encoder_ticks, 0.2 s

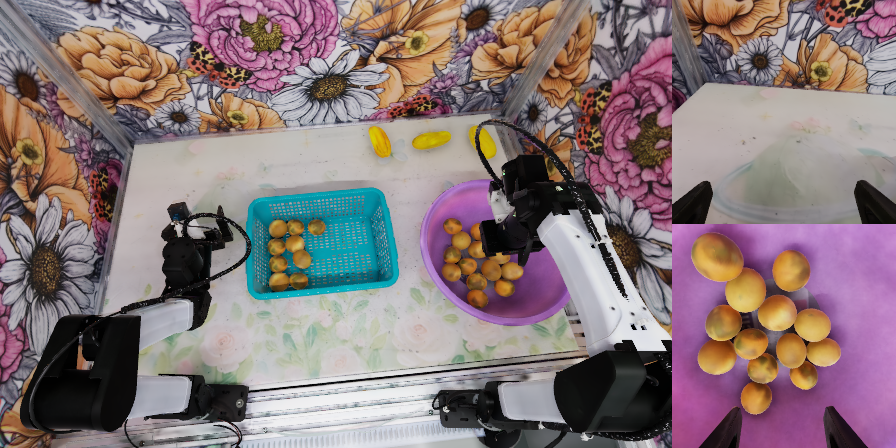R joints 1 93 82 -73 8 -5, 309 -323 156, 10 -15 -98, 8 -99 15, 54. L joints 0 90 20 56 -13 -4, 392 340 116, 95 22 -23, 23 -97 1, 93. Camera 45 4 822, 42 2 -91, 2 -100 -1
2059,3101,2976,1216,2141,1996,54,2050,3072,2277,2687,1895,2003,93

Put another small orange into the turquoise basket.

1957,3105,2887,1206,2121,1940,55,2050,3072,2277,2687,1895,2003,93
